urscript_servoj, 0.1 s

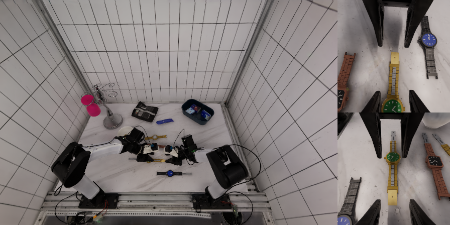R joints 24 91 30 8 -49 -44, 226 -63 41, 5 85 -53, 100 -6 -1, 39. L joints -35 94 50 -22 33 46, 226 30 54, -4 -65 -76, -100 1 5, 39. Camera -141 -83 891, 66 1 -75, 0 -100 -1
servoj([0.4210, 1.5896, 0.5154, 0.1443, -0.8493, -0.7700]) # right
rq_move(143) # right
servoj([-0.6110, 1.6335, 0.8673, -0.3866, 0.5838, 0.8116]) # left
rq_move(143) # left

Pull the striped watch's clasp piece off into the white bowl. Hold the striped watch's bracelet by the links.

servoj([0.4248, 1.5969, 0.4960, 0.1634, -0.8452, -0.7656]) # right
rq_move(141) # right
servoj([-0.6398, 1.7000, 0.8285, -0.2211, 0.6161, 0.8152]) # left
rq_move(142) # left
